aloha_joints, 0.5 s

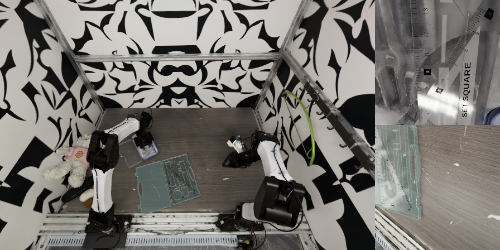R joints -14 81 61 -77 -37 -28, 224 -256 154, 6 60 -79, 23 -78 -58, 42. L joints -15 126 98 -60 0 -44, 401 188 29, -2 -1 -100, 49 -87 0, 25. Camera -117 -59 889, 62 0 -78, -1 -100 0
[-0.262, 2.207, 1.712, -1.055, -0.002, -0.773, 0.28, -0.243, 1.407, 1.070, -1.346, -0.653, -0.497, 0.47]

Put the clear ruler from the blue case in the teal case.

[-0.369, 2.091, 1.747, -1.180, 0.000, -0.854, 0.23, -0.243, 1.405, 1.070, -1.346, -0.653, -0.497, 0.46]
